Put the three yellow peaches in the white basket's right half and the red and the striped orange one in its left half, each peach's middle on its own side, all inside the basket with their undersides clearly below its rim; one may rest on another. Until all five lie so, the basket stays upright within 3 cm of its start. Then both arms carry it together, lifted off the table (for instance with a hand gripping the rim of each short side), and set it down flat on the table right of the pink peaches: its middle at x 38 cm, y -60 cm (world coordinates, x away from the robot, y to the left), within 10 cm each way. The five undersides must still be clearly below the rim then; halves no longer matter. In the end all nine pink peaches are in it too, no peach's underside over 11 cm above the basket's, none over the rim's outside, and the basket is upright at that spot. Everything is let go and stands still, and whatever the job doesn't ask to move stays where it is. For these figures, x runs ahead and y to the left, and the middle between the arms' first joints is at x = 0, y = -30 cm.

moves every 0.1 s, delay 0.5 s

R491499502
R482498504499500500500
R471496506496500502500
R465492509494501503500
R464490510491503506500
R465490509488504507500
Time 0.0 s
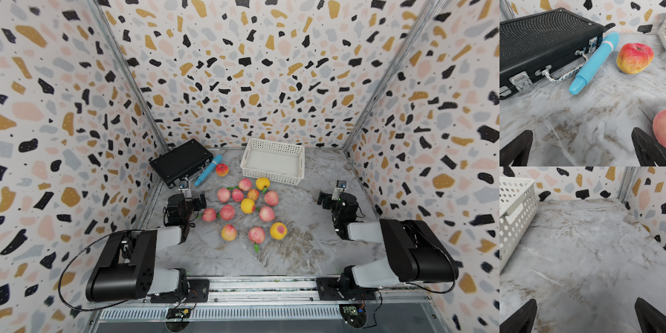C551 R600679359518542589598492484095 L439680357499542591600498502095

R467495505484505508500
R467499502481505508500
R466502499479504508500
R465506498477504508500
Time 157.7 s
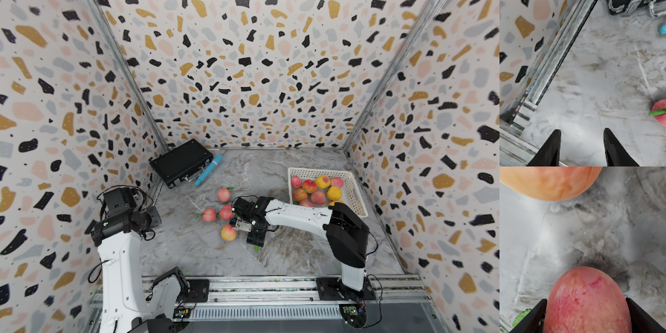C551 R510688311501600500520500598069 L412658316478588543588499548040

R505471499
R512455502
R520444504
R532446506
R540452508
R544462510
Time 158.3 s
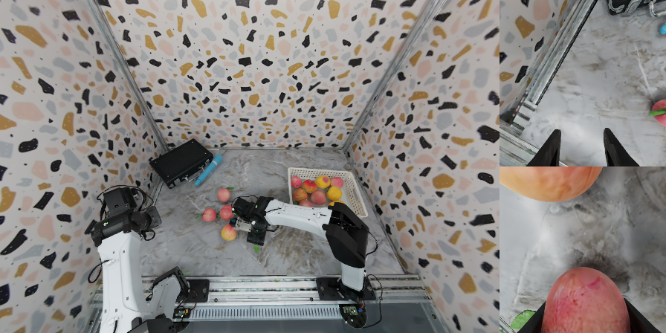C551 R510688311501600500520500598064 L412658316478588543588499548040

R545470509
R546475509499498498490
R549480508499497498490
R549483508499497498490
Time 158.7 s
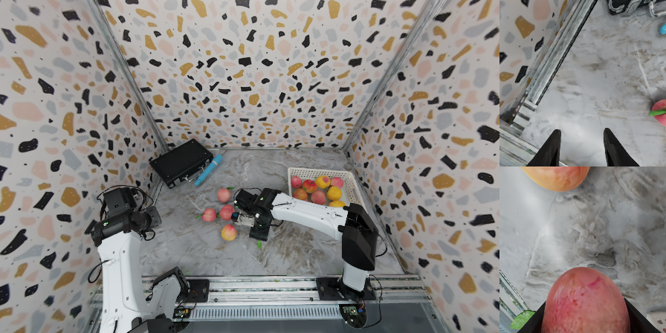C551 R514675312501600500521500598064 L412658316478588543588499548040

R549484508499496499490
R548486508499496499490
R548487508499496499490
R547489508498496499490
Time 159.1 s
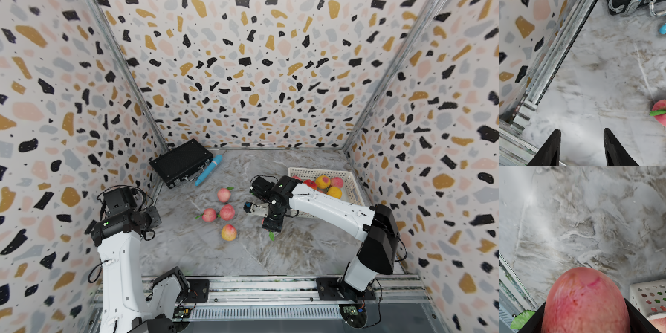C551 R524667316500600500523500597064 L412658316478588543588499548040

R547490508498496499490
R547492508498495500490
R547493507499495500490
R546493507499495500490
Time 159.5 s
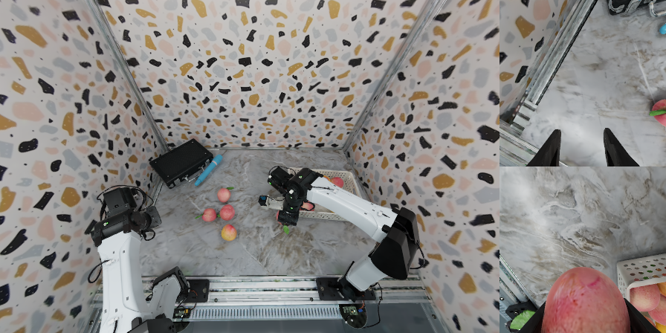C551 R539662322501600500524500597064 L412658316478588543588499548040

R545493506499494500490
R544495507499494500490
R544496507499494500490
R544497507499494500490
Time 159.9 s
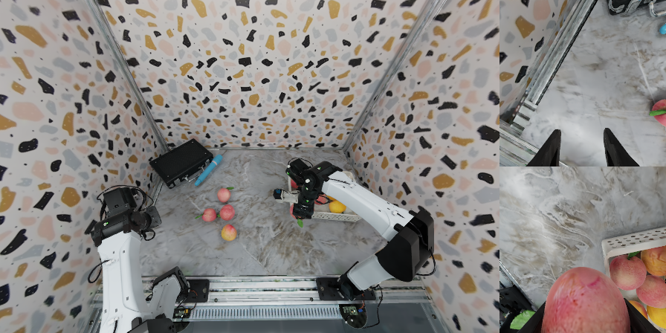C551 R554660328502600500526500597064 L412658316478588543588499548040

R543497507499495500490
R542498508499495500490
R541500510499494500490
R541501512499494500490
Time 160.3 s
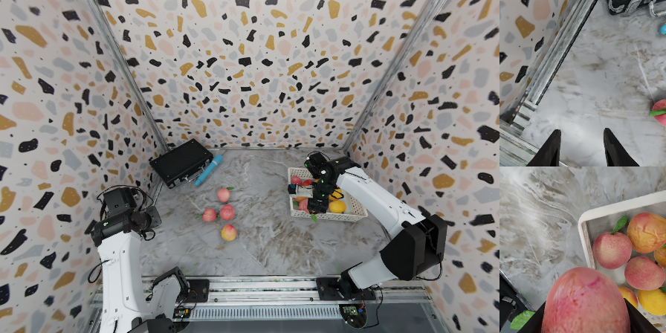C551 R567659333502600500526499597064 L412658316478588543588499548040

R541503514499495500490
R540504515499495501490
R540505517500495501490
R539507517500495501490
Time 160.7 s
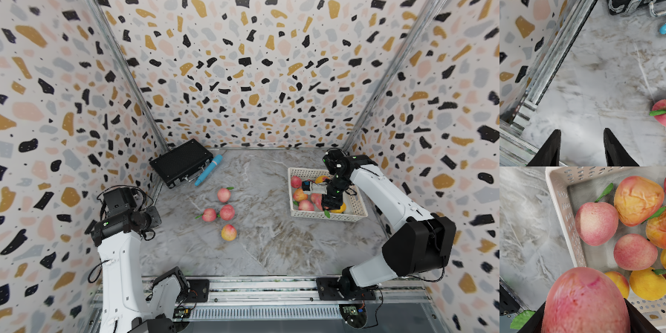C551 R581659337502600500526499596064 L412658316478588543588499548040

R539509517500495501490
R538511517501495501490
R538513517501495501490
R536517517501495500490
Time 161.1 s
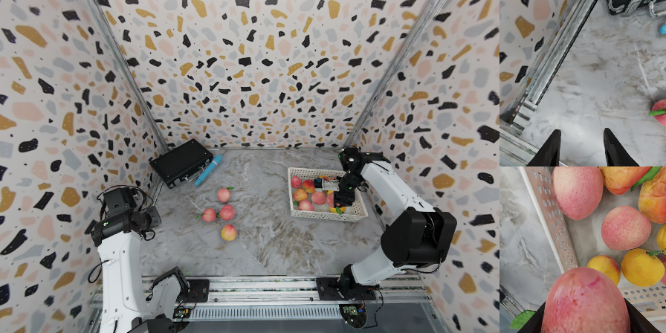C551 R595661341502600498526501597064 L412658316478588543588499548040

R534520517501496500490
R529525515501496500490
R524526512501496500490
R518521510501497501490
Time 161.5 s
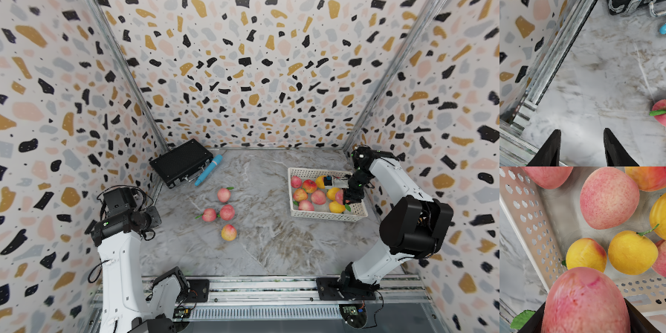C551 R607665347502600498526502597064 L412658316478588543588499548040

R512520506501497501490
R508520502
R506519499
R505517497
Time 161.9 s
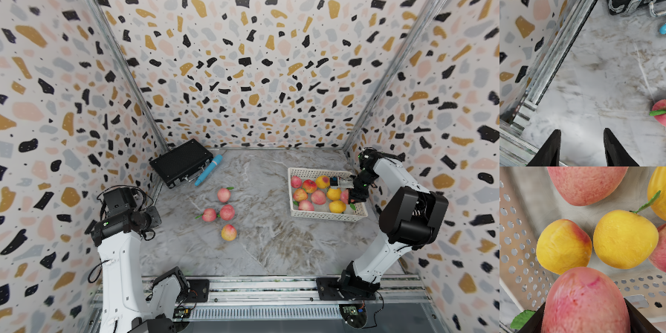C551 R617672352502600498525502597064 L412658316478588543588499548040

R504516496
R502516494497499502490
R501516494497499502490
R501513494498499502518
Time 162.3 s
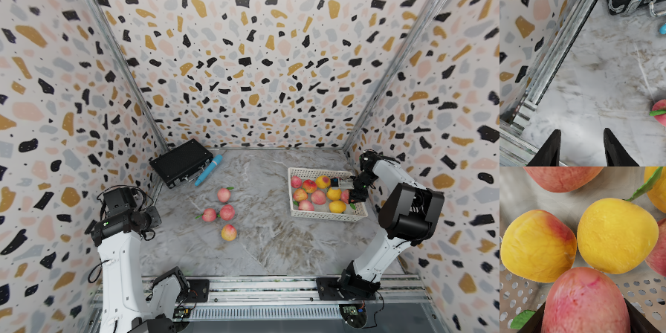C551 R620677354503600500523500597064 L412658316478588543588499548040

R502509494498499502518
R501507494498499502514
R501505494498499502500
R501505493497499502500
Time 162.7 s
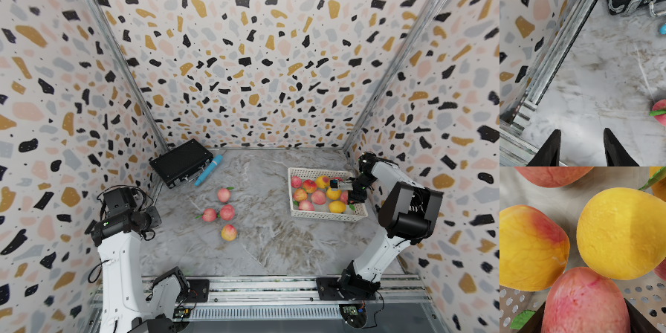C551 R621680355503600501523499597064 L412658316478588543588499548040

R501505493497499502500
R501502493497499502500
R501499493497499502500
R501499493497499502500
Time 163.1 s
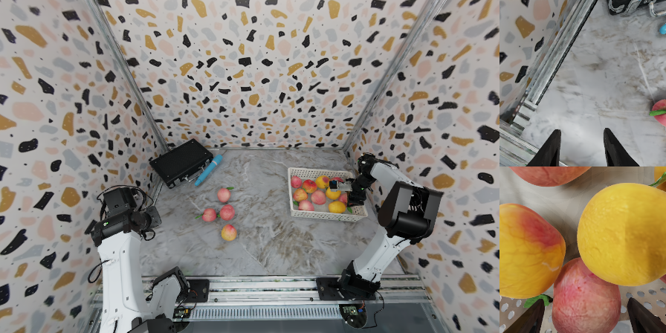C551 R621682355503600501523498597080 L412658316478588543588499548040

R501499493497499502500
R501499494498499502500
R502499494
R502499495
R501499496
R500499496
R500499496
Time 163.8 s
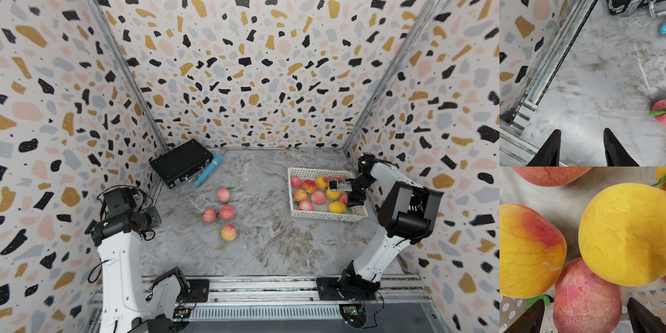C551 R621682355503600500523499597080 L412658316478588543588499548040

R500499496
R500499496
R500499496
R500499497
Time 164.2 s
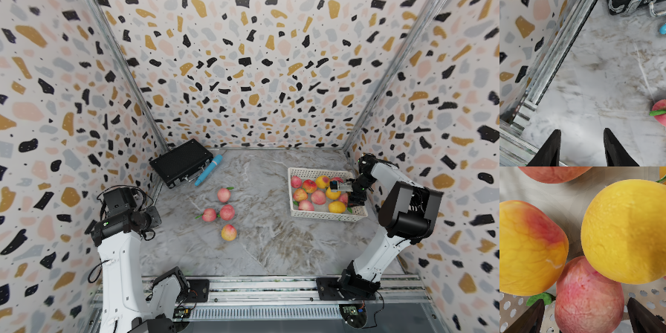C551 R621682355503600500522500597080 L412658316478588543588499548040

hold
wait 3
R498481501
R496464501
R486455499
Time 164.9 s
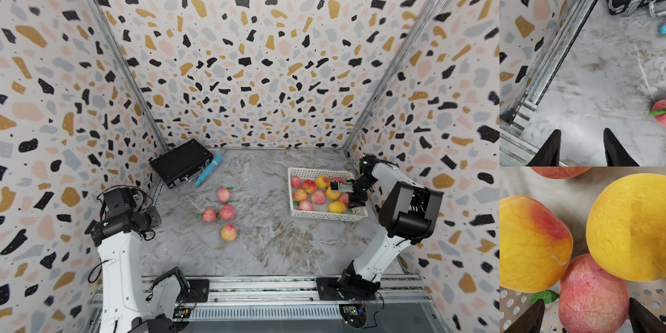C551 R622682354503600499522501598080 L412658316478588543588499548040

R474456494
R462466488498502501500
R453472489499503502500
R451480490500505502500
R452485491501507502500
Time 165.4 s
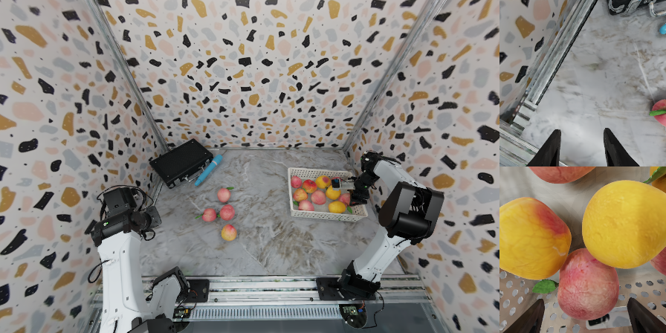C551 R622678354502600499522501598080 L412658316478588543588499548040

R453489490501508503500
R452493489500509503500
R452495489500510504505
R452497490501511504505
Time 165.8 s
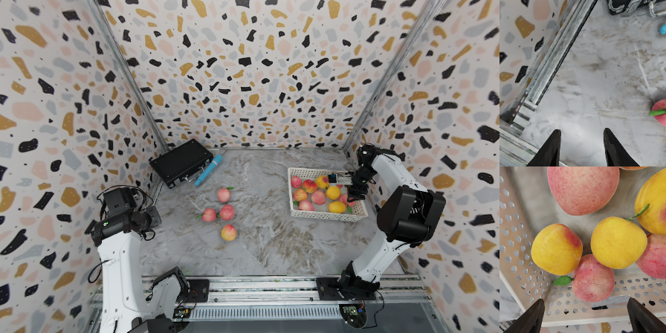C551 R614668354502600498520501598080 L412658316478588543588499548040

R452497490501512504500
R453497492502512504500
R452497494503512504500
R452497495504512505500
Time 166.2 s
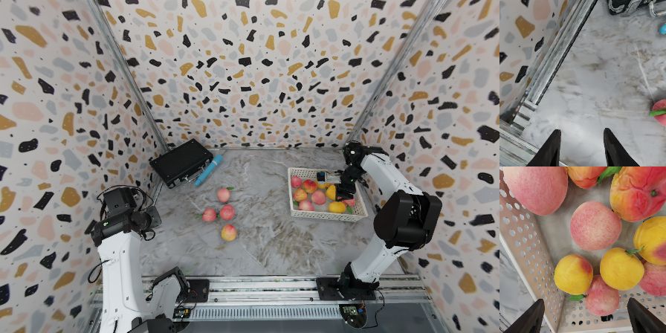C551 R597664352499600499523501597081 L412658316478588543588499548040

R452497496504512505506
R452497497504512505506
R452498497504512505500
R452499497504512505500
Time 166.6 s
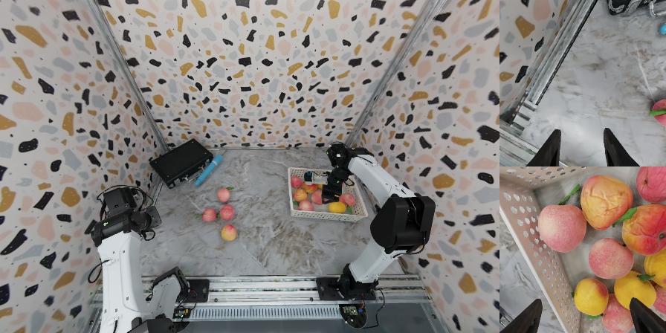C551 R583664349496600498530503595085 L412658316478588543588499548040

R452499497504512505500
R452499497504512506500
R452500497503512506500
R451500498503512506500
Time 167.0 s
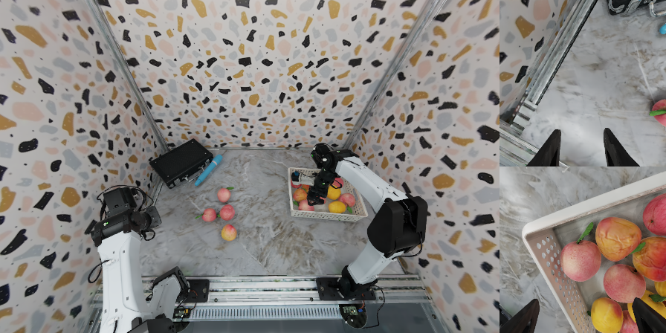C551 R568664347493600500536503593090 L412658316478588543588499548040

R450501500503512506500
R449502502504512506500
R448502503504512506500
R448502503504512506500
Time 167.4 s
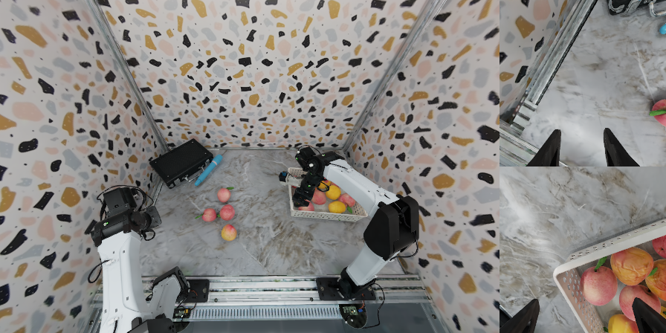C551 R554664344490599502542503591090 L412658316478588543588499548040

R447501504504512506500
R448501504504512506500
R448501504504512506500
R449501504504512505500
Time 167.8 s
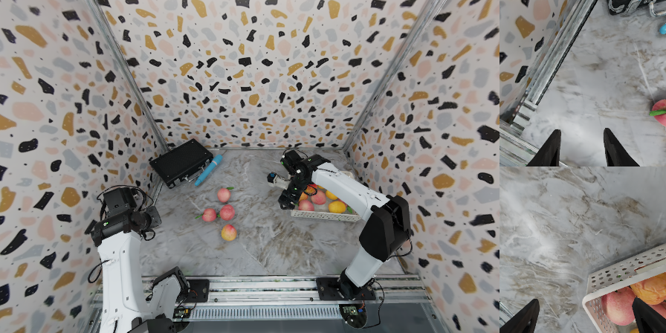C551 R540664341487599503548504587090 L412658316478588543588499548040

R449501504504512505500
R449502504505512505500
R449502503505511505500
R449502503505511505500
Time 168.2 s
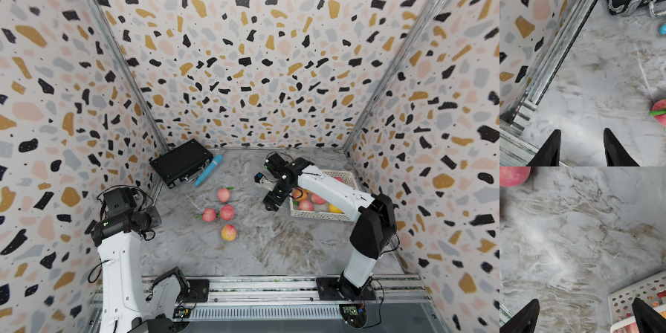C551 R525665339483598505554505584090 L412658316478588543588499548040

R448502504505510505500
R450502504505510504500
R464502505504508503500
R469503503503507502500
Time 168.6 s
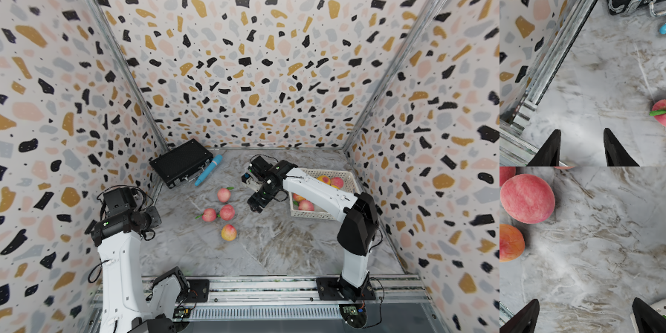C551 R510665337479598506560507580090 L412658316478588543588499548040

R474503502503506501500
R473503503503505501500
R476504500503504500500
R480506500503504500500
